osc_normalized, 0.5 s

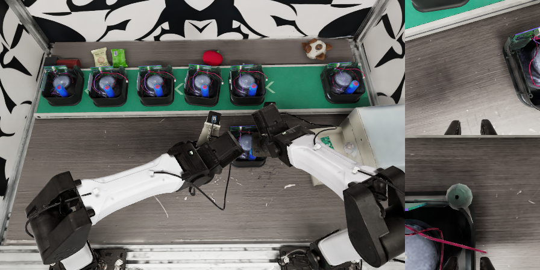R 321 -190 48, 38 -1 -92, -1 -100 0, 16. L 283 -14 110, 58 -5 -82, -24 -97 -11, 16. Camera -17 -20 881, 41 2 -91, -1 -100 -2

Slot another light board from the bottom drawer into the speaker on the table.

[-0.011, -0.003, 0.147, -0.008, 0.005, 0.000, 0.59, -0.025, -0.022, -0.002, 0.133, -0.354, -0.438, 0.60]
